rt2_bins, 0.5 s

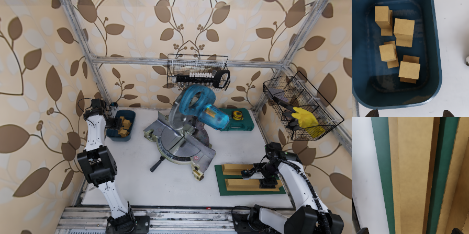R 170 -349 111, 0 -1 -100, 100 -1 0, 74. L 471 429 178, 47 -8 -88, -16 -99 0, 57. Camera -92 96 909, 65 -2 -76, -1 -100 2

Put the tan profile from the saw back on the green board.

0 128 128 144 128 128 128 56 128 128 129 128 128 128 100
